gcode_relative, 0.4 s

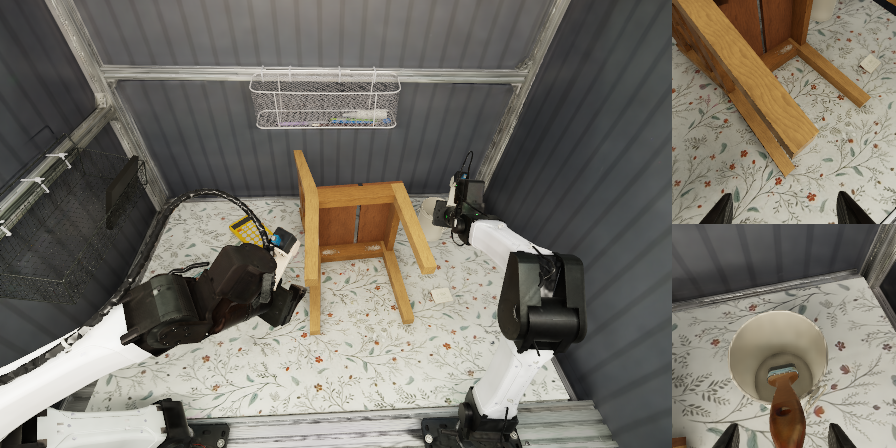R 521 -349 171, 80 -11 -59, -17 -98 -4, 49. L 205 69 291, 63 -43 -64, -56 -83 0, 58. Camera -121 -5 805, 68 -3 -73, -2 -100 2

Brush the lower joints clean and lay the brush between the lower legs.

T1 G91 G1 X0.9 Y0.5 Z-1.3 A-0.3 B0.1 C-0.3 S40.1
T2 G91 G1 X0.0 Y0.0 Z0.0 A0.0 B0.0 C0.0 S57.7
